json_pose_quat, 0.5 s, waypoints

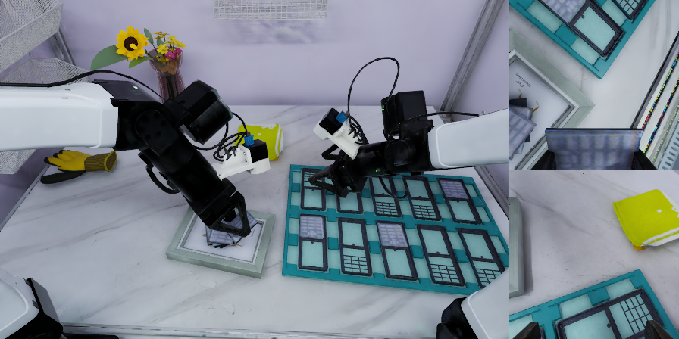R 340 -137 112, 41 73 -55, 89 -44 8, 69. L 179 23 135, -7 -51 -86, -80 -49 36, 51. Camera -148 -32 558, 73 5 -68, 5 -100 -2
{"right": {"position": [0.340, -0.137, 0.112], "rotation": [0.217, -0.738, -0.481, -0.421], "gripper": 0.069}, "left": {"position": [0.179, 0.023, 0.135], "rotation": [0.253, 0.858, -0.438, 0.090], "gripper": 0.051}}

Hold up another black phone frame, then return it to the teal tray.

{"right": {"position": [0.361, -0.184, 0.101], "rotation": [0.172, -0.877, -0.353, -0.275], "gripper": 0.070}, "left": {"position": [0.138, 0.031, 0.127], "rotation": [0.039, 0.894, -0.447, 0.010], "gripper": 0.047}}
